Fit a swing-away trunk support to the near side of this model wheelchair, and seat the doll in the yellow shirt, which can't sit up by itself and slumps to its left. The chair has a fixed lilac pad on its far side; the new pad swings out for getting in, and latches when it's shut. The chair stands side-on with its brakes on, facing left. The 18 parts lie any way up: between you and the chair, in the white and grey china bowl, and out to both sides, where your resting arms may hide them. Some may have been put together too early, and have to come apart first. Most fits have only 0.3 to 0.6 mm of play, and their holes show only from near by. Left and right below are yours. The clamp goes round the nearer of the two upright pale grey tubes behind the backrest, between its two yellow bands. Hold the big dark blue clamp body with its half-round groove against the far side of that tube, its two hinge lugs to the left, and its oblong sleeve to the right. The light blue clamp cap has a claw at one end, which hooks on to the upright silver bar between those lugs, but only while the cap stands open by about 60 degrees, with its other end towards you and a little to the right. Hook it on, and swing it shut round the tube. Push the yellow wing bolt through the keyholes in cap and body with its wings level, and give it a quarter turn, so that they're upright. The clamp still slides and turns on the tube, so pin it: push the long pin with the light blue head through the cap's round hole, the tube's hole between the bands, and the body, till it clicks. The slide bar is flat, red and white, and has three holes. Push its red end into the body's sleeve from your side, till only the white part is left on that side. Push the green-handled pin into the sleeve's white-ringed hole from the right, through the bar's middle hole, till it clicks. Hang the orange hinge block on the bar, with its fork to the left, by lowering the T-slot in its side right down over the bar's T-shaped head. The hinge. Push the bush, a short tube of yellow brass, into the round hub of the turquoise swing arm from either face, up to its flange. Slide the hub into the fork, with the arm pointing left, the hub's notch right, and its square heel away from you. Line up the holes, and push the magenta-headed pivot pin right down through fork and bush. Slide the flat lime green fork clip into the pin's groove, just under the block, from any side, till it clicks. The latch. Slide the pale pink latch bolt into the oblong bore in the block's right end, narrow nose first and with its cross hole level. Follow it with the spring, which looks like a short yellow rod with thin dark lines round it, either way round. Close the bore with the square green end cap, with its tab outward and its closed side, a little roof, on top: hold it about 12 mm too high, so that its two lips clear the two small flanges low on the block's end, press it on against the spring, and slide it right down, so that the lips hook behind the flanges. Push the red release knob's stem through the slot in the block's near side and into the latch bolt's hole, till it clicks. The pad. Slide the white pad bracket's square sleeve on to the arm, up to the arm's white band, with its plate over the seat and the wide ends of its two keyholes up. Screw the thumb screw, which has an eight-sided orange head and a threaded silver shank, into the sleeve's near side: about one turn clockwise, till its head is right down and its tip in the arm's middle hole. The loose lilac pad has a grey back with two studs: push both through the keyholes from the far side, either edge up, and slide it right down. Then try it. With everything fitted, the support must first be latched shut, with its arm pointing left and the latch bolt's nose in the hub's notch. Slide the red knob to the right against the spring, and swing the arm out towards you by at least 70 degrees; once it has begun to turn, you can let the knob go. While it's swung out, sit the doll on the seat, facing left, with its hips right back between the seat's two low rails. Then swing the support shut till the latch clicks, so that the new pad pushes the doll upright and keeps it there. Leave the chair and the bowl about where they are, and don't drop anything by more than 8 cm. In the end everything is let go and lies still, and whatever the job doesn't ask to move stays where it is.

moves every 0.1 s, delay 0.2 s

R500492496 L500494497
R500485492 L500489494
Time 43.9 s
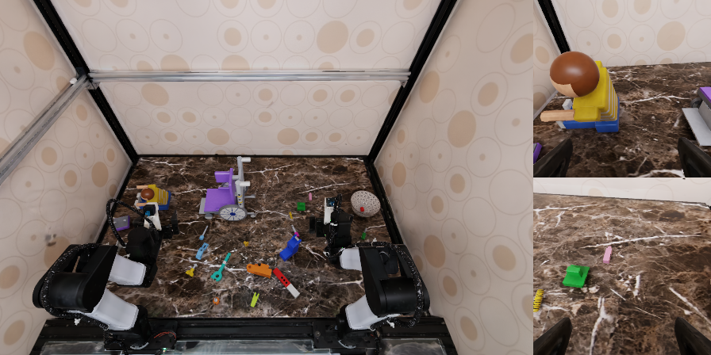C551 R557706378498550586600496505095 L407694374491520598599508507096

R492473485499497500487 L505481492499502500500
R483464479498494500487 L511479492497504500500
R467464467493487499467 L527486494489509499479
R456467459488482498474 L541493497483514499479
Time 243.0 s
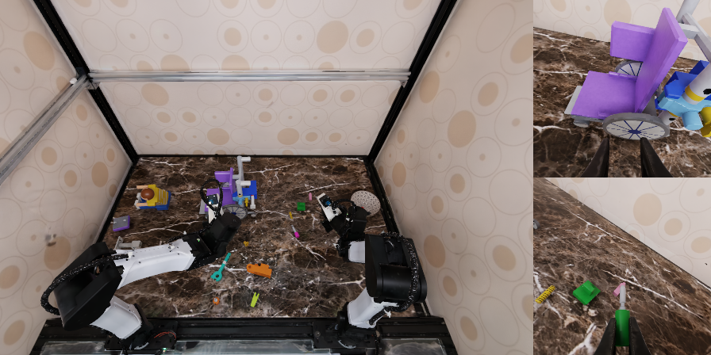C551 R552695386461532586576459550012 L468687369495541591598483513028

R422492501510444481500 L546504492519487485500
R427491491509448486500 L535506496516488488500
R432491484508453490500 L529507499513489490500
R442498478504463494500 L519507499510491493500
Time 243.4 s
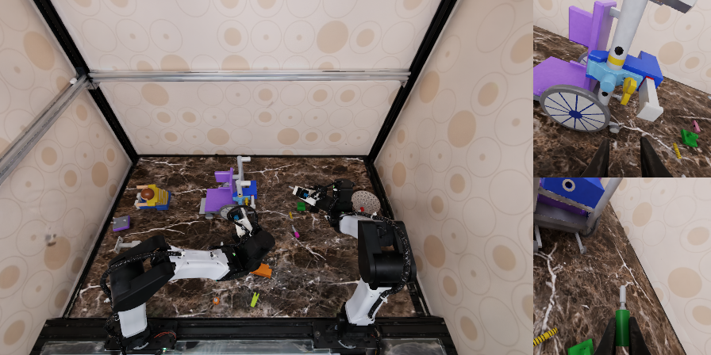C551 R526685395425533558525433570012 L492690366494523597592463515028

R449504478501472497500 L513507498507492496500
R460509481498482499500 L504506497505494499500
R468510486497490500500 L499505497503496501500
R480508492497494501500 L496505496501497502500
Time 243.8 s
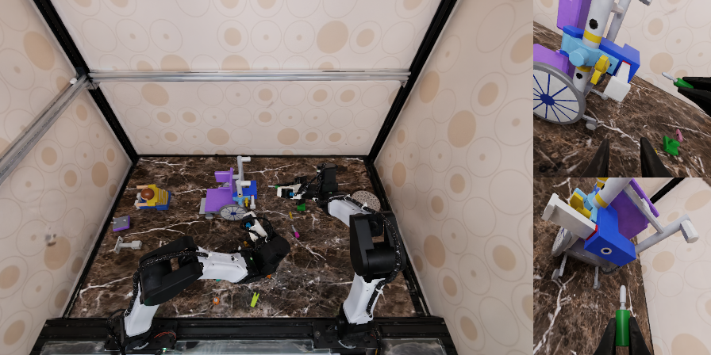C551 R511682392414534538501427569012 L498691367490516598588455516028

R488507496497496501500 L495505496501497503500
R495507499497498501500 L495507496500498504500
R496507500497498501500 L496507496500498504500
R496507500497498501500 L496508497499499504500
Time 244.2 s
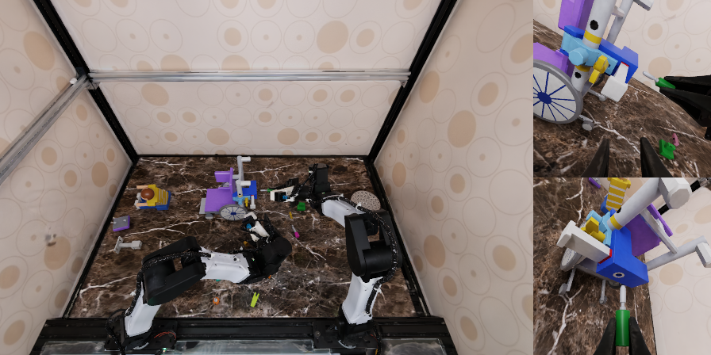C551 R506682389412535533497428569012 L499691367488514598586452517028

R496507500497498501500 L497507497499499504500
R496505500 L497505498499499504500
R496501499 L497505499499500503500
R497498498 L498504499
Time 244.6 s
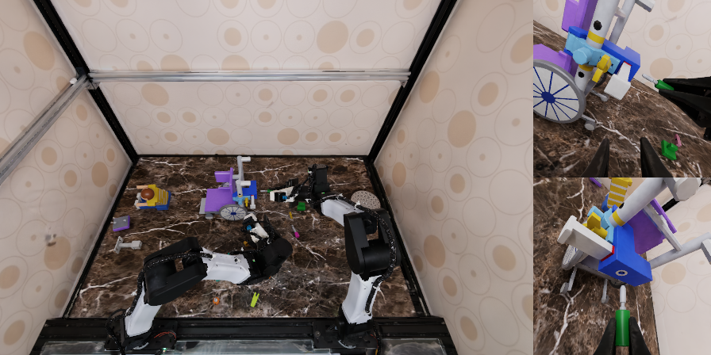C551 R505684390412536532497429570012 L498691366487513598587453518028

R498498498 L499503499
R499499498
hold
hold
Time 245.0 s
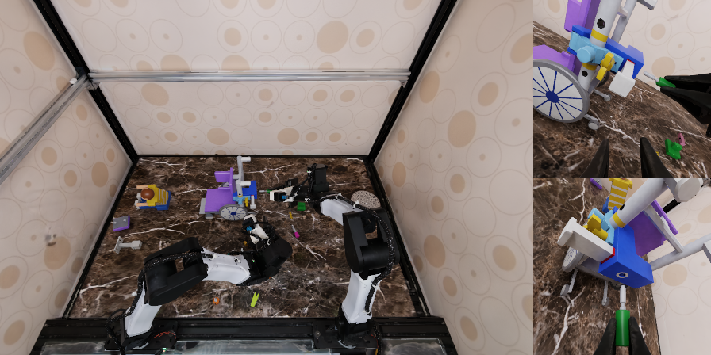C551 R505684390411535531497429571012 L498692366486514598587455518028

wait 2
R498500499500499500500
R496499499499497500500
R495499499
R495500499
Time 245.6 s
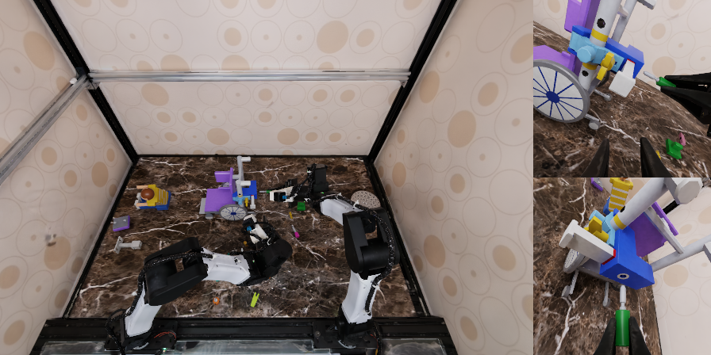C551 R504684389411535529496430571012 L498693366486514598588455518028

R495503498
R495504498
R497503499
R499503500
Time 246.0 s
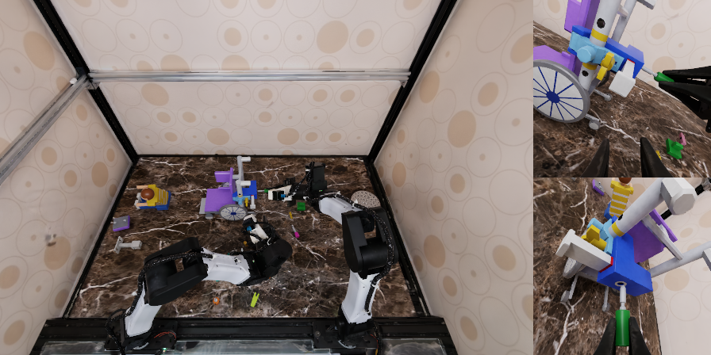C551 R502683389410535527495430572012 L498693366486514598588456518028

R500503501
R500503501
R500503501
R500503501
R500502501
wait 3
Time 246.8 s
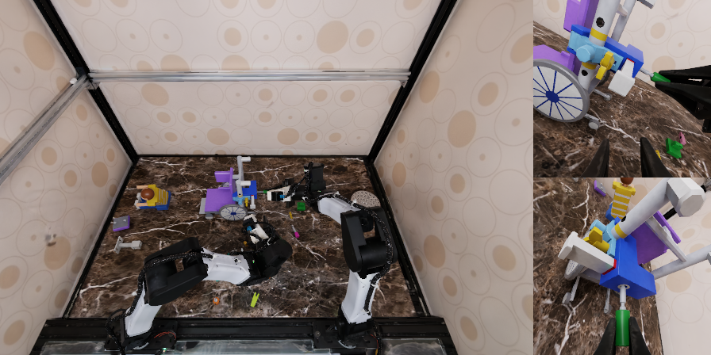C551 R502683389410535527495431572012 L498693366487514598588456518028

R500501501
R499501501
R498501501
hold
R498501500
hold
R499500500
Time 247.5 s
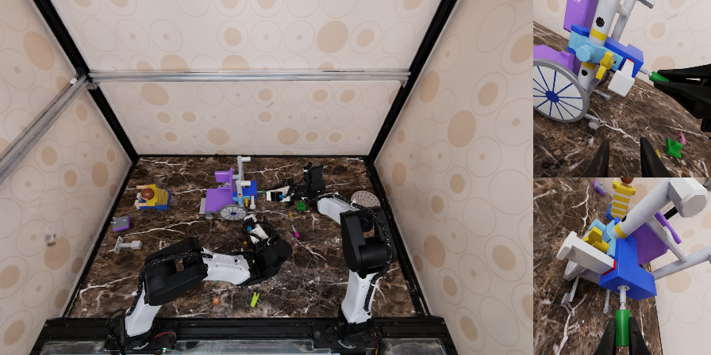C551 R501684389410535527494430571012 L498693366487514598588456518028

R499501500
hold
hold
hold
hold
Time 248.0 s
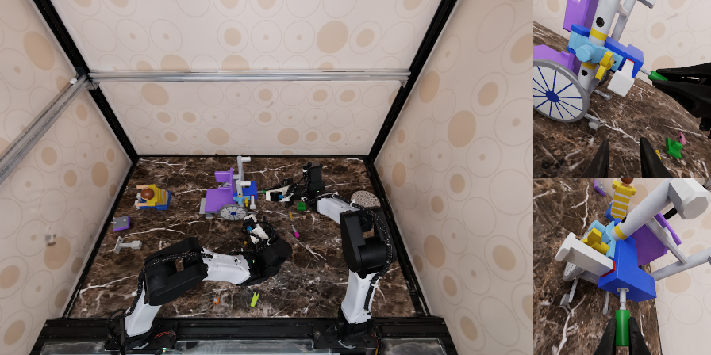C551 R501684389410535527494430571012 L498693366487514598588456518028

R498500499500501499500
R496501499
R494500499
R493500498
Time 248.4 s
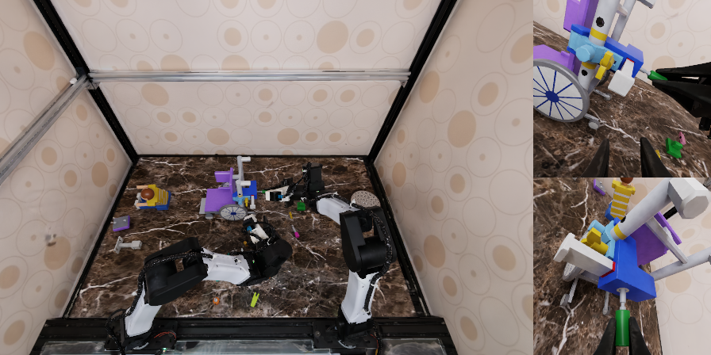C551 R501684389411535528495430571012 L498693366487514598588456518028

R492500498
R492501498
R492501498
R492501498
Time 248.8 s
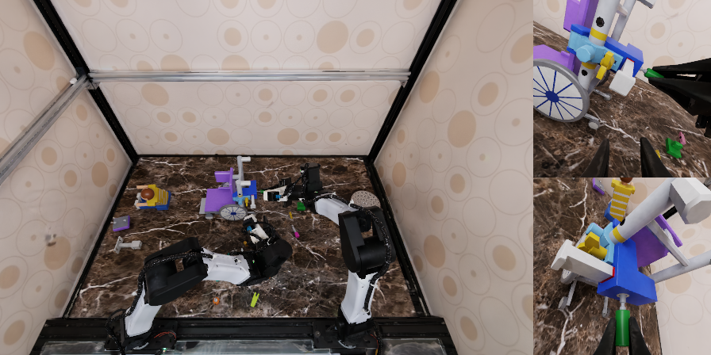C551 R499683389411535528495430571012 L498693366487514598588456518028

R493501498
R493501498
R492500497
R491499495499498501500
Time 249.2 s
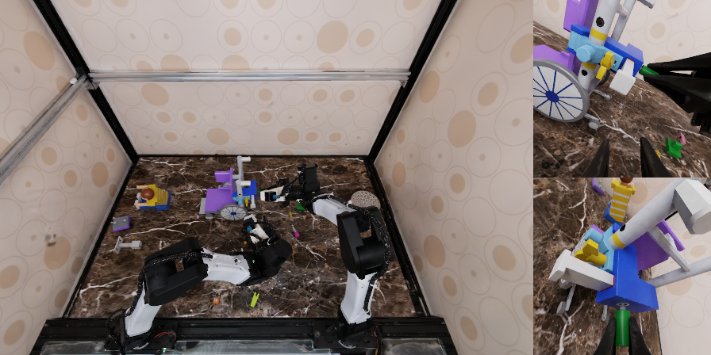C551 R497683389411536529495430571012 L498693366487514598588456518028

R491499494499497501500
R491498492500496502500
R489497491500495502500
R489497491500495502500
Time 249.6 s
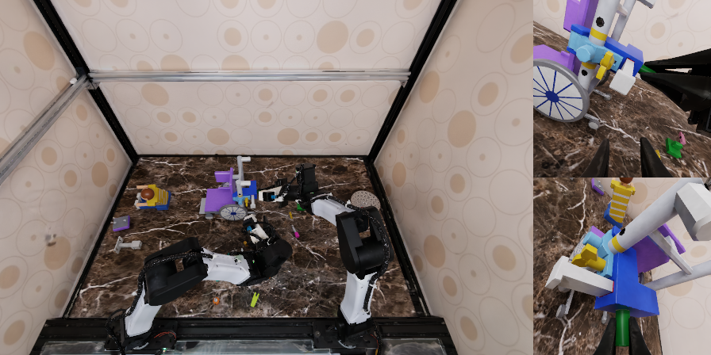C551 R496683389411536529495430571012 L498693366487514598588456518028

R489497491500495502500
R492498493500496501500
R494499494500497501500
R497500496500498501500
R499500498500499500500
R500501499
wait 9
R500501499500500500514
R500501499499500500508
hold
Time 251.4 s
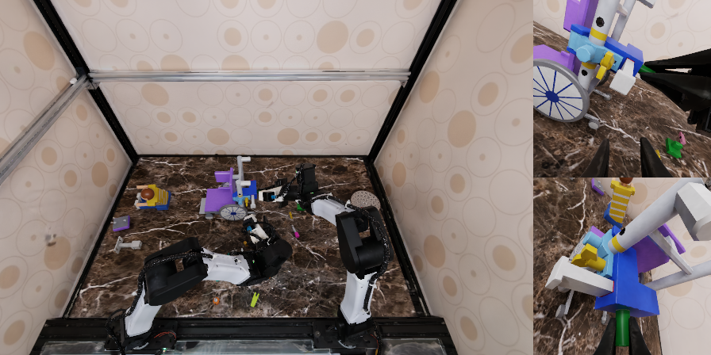C551 R496683389411536528495430571015 L498693366487514598588456518028

hold
R500498500
hold
R500498500
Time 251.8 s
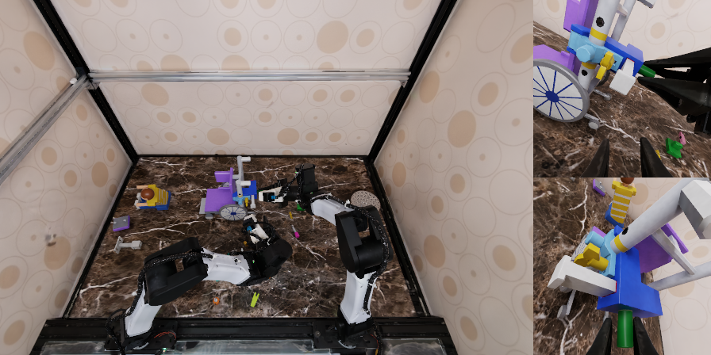C551 R496684388411536528495431572020 L498693366487514598588456518028

hold
R501498500
R501498500
R501498500
R501498500
R501498500
R501498500
R501498500
R501498500
hold
R500498500
R501498500
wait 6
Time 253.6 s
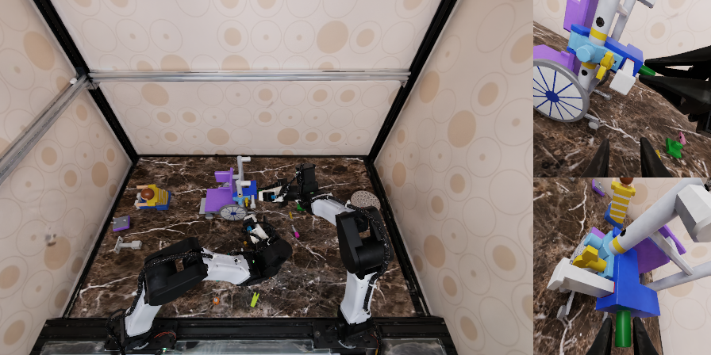C551 R496684388411536528495431572020 L498693366487514598588456518028

R512497496 L488494501498501502500
R523492493 L476488501496502503500
R526494472492504496509 L457480503492503506500
R525497455485507493509 L445470508490504507500
R515511434475511488519 L432470516487504509500
R507524425468516485514 L426477519483505513500
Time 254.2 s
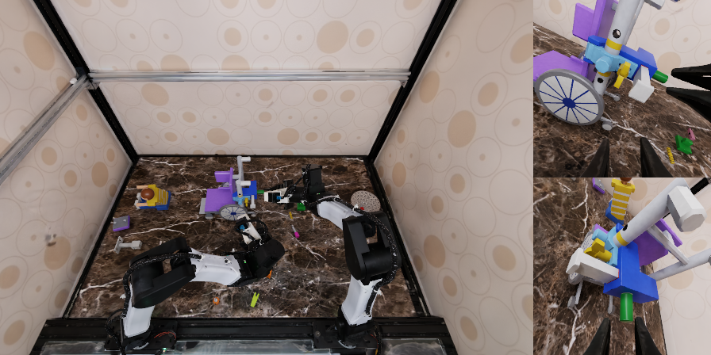C551 R502682384413539530496434575026 L489690365488519598590461518028

R504539420463519482511 L424487518480506516500
R507546421461521480500 L424493515478508517500
R511546427462523479500 L424497507477510517500
R513543431463524479500 L424499501476511516500
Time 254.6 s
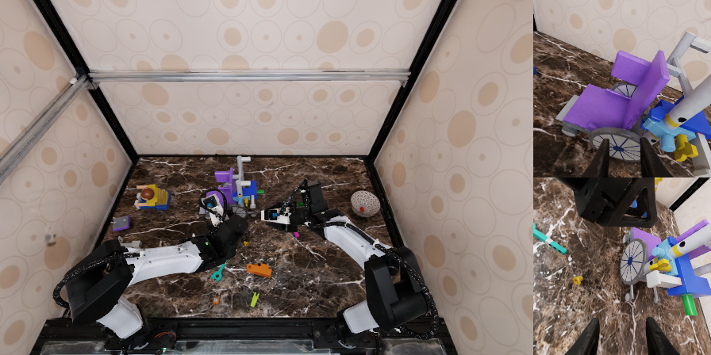C551 R502685359422557526498456590044 L464679371485530594593471524028

R515540438467523480500 L426498490477512514500
R517537445471523480500 L427499482477514512500
R512537462479519484500 L434499472478515510500
R506537476485515487500 L440499466480516509500
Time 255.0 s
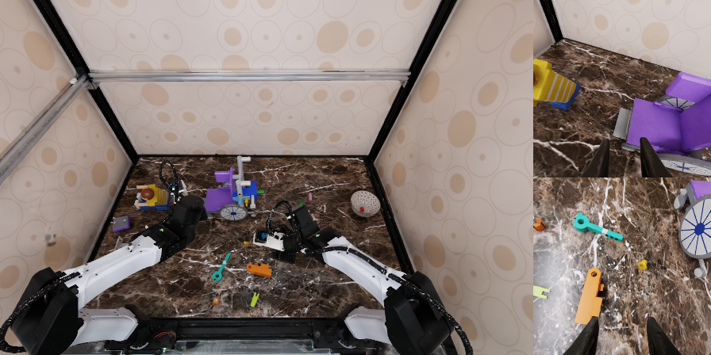C551 R503695336439577516509487599045 L435674373483546587596487526028

R500533491492511492500 L456501462483517507500
R495528501496507495500 L466500461486517505500
R494517506499504498500 L479500464489516503500
R494508508 L485500467491514502500
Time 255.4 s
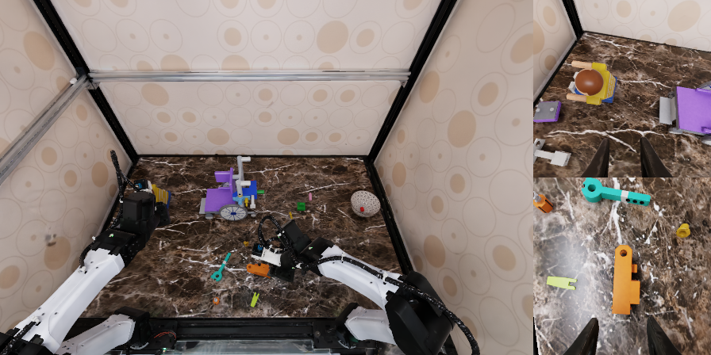C551 R505705326451587510521501598045 L412671364485558580598497521028

R495503506 L493499474494513501500
R495503504 L497497480496511500500
R496504503 L502496489498508499500
R497503502 L504495496500506499500
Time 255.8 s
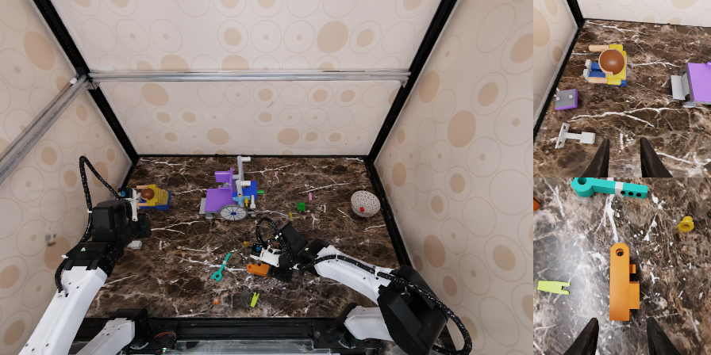C551 R505708327452587511524501597045 L405671354490565576599500512028

R498502502 L504493500502504499500
L502491502503502499500
L500490503503501499500
L500490503503501500500
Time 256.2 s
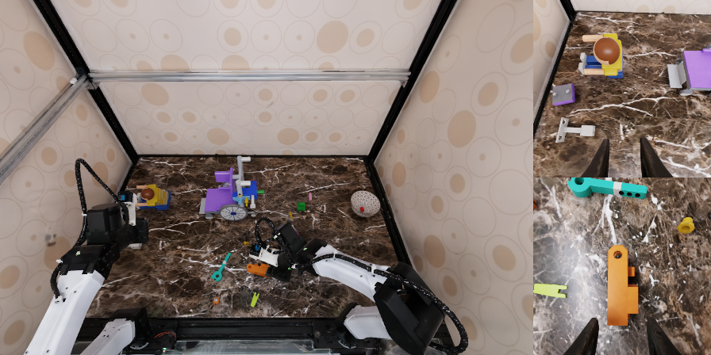C551 R504709327452587511524501597045 L405672351495567574600500507028

L500490503503501500500
L500491503503501500500
L500493502
L499496502
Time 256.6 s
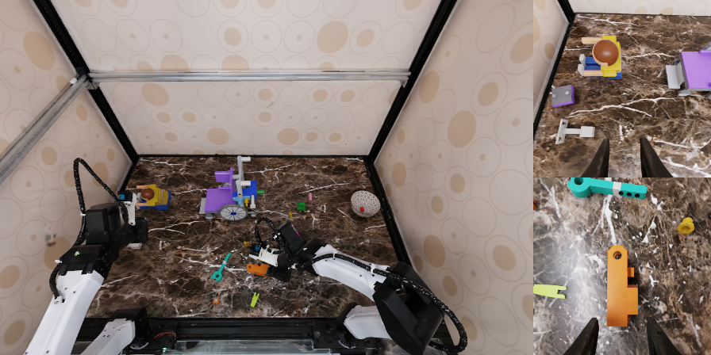C551 R504709328452587511524501597045 L405671351496567574600500506028

L500497502
L500498502
hold
hold
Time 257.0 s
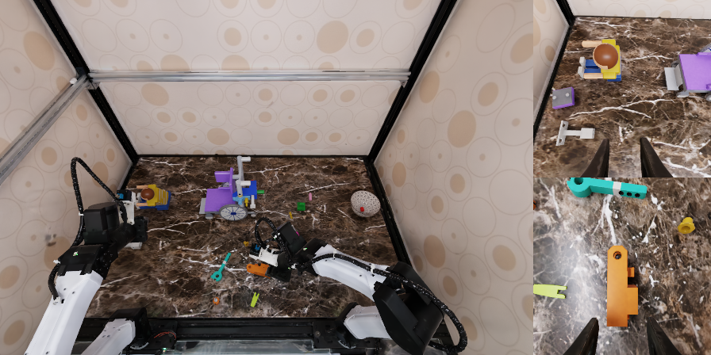C551 R504709327452587511524501597045 L405670351496566575600500506028

hold
hold
hold
hold
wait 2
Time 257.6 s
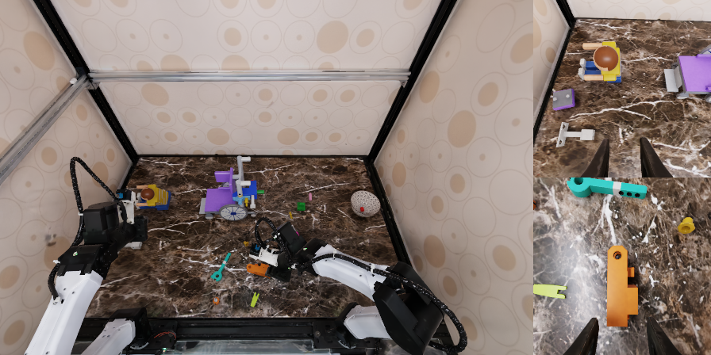C551 R504709328452587511524501597045 L405669352496565576600500506028

R495506501501500501500
R491512502
R491513502501500502500
R492514503
R493513502501502503500
R494514500501502502500
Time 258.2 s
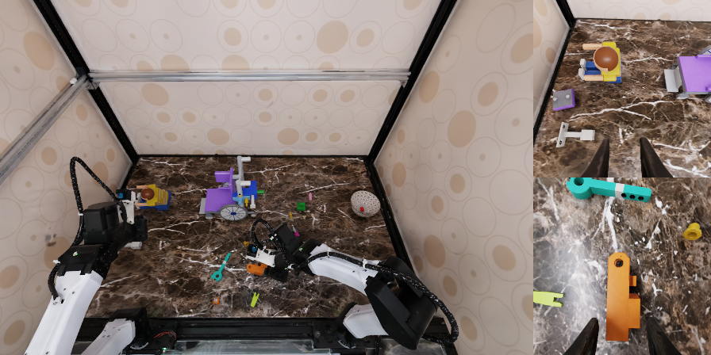C551 R501711328451586511522500598045 L405669352496565576600500506028

R496514499
R497511500
R498511501500502502500
R499512499
